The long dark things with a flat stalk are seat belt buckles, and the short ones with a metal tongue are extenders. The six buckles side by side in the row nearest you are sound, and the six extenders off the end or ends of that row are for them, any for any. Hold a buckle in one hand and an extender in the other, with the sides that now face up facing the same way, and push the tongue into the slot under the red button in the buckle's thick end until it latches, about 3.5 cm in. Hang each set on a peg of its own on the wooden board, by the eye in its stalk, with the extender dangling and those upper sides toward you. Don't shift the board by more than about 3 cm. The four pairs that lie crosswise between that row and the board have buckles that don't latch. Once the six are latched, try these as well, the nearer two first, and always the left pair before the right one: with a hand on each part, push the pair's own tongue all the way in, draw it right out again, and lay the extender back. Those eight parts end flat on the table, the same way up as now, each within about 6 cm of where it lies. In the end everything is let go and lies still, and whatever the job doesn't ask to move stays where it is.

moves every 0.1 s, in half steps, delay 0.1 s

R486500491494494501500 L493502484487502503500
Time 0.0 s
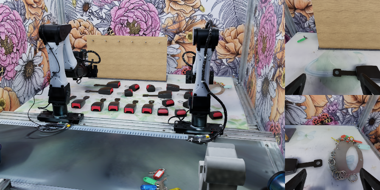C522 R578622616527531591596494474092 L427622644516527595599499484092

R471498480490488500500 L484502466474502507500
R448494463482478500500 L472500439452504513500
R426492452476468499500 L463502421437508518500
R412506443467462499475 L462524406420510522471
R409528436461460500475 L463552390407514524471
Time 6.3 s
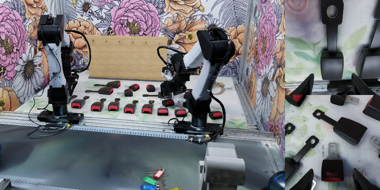C522 R533636587471577556589500546068 L403637592493598481594500465064

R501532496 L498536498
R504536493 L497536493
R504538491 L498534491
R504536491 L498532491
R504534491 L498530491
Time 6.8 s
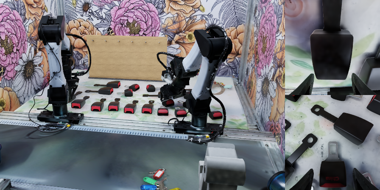C522 R532640587470577557589500546068 L403642593493598482594500465064

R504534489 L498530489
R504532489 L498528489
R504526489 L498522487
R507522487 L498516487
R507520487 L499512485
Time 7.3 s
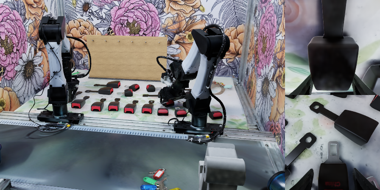C522 R532642588470576557588500547068 L403645594493598483594501465064

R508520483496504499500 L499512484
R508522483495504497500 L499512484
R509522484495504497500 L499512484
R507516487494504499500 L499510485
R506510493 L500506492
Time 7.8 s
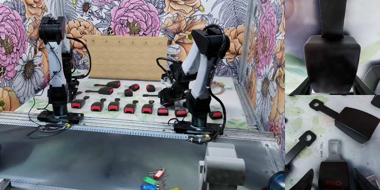C522 R532644587471577557589500546068 L403646593493598481594500465064

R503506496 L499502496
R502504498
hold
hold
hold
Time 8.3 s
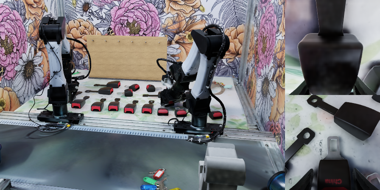C522 R533645586471577556589500545068 L403646592493598480594500466064

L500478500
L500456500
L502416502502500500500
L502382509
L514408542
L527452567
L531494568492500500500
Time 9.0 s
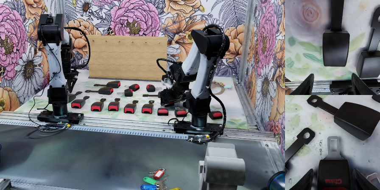C522 R533645586471577556589500545068 L403633598493599485594502465064

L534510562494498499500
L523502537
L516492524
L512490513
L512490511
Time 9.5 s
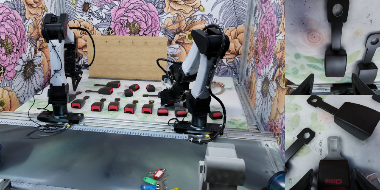C522 R533645586471577556589500545068 L406635606492598480594501465064

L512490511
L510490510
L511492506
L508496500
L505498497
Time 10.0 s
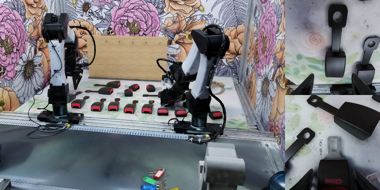C522 R533645586471577556589500545068 L407634608492598482594502466064

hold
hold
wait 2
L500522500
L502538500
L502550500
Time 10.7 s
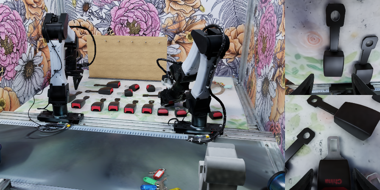C522 R533645586471577556589500545068 L407634608493598481594501466064

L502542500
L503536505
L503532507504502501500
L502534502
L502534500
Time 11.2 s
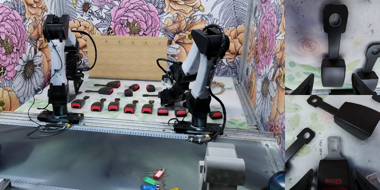C522 R533645586471577556589500545068 L407640608492598481594500466064

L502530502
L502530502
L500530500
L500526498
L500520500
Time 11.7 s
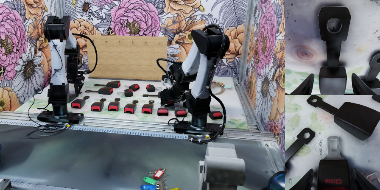C522 R533645586471577556589500545068 L408644608492598481594500465064

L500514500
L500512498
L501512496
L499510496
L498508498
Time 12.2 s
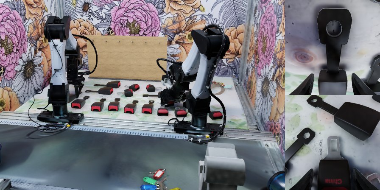C522 R533645586471577556589500545068 L408645608492598481594501465064

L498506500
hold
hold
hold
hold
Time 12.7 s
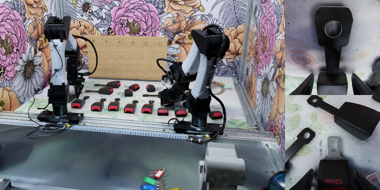C522 R533645586471577556589500545068 L408646608492598482594501465064

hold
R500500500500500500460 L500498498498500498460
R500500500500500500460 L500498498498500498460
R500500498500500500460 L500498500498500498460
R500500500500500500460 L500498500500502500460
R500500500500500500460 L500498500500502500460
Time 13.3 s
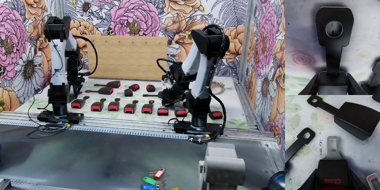C522 R533645586471577556589500545051 L408646608492598482594501465047

R500478500502500500490 L500470500500498498490
R500456500504500501490 L500442500502494498490
R500420500507502504490 L510394500508486500490
R496388507513504505490 L518352502515478499490
R477384491515506507490 L561356490518468500490
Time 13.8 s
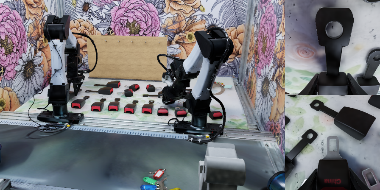C522 R533638585471576558589500545051 L408640609493598482595501468047

R461400470513508507490 L605382477518462500490
R440444443509510506490 L641426460513458497490
R436474436509518506490 L651448460513450497490
R435488440513524507490 L648452473519442496490
R439494447516532509490 L650450484526438495490
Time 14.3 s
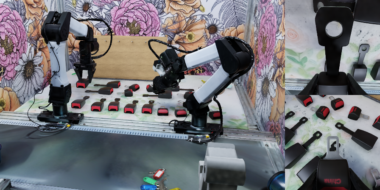C522 R518624576462568563586500551051 L431624605494599492598504482047

R443494458520536510490 L651448488528438493490
R439490471524540513490 L651450490528438493490
R425476499529540520490 L651458492526436495490
R407454524533538527490 L646462493525436497490
R407438546532534533490 L621466498523442499490
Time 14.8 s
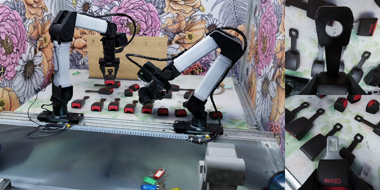C522 R502630562468566568588493548051 L464617600497600504600503508047

R416434550530528533490 L596468501523450499490
R447444538523522525490 L547474508516462499490
R472454527519516518490 L514478511512472500490
R488462518516512513490 L494480511510482502490
R495466515512510511490 L494480511510488500490
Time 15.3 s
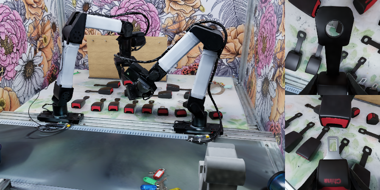C522 R491626567470557576592498538051 L480615598495599510596502528047

R495470513512510511490 L497482514508492500490
R498472512511510508490 L499482514509494498490
R496474511509508508490 L502482511509498498490
R496480507507506506490 L500488508
R499488506504504503490 L499490504
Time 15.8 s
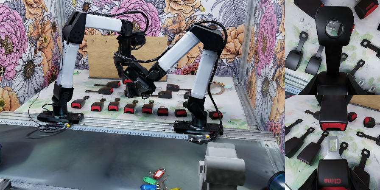C522 R490623568470553580594500535051 L480614600494599512595502532047

R502496502 L500492502
R500498500 L502492500
L502492500
L502492498
R502504498 L502494498
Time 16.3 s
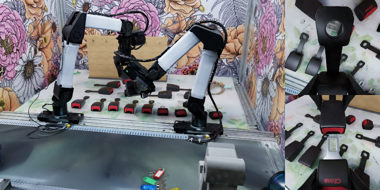C522 R490622568471551581594501533051 L480614600494599513595502532047

R502504498 L502494500
R502504498
R502504498
R502504498
hold
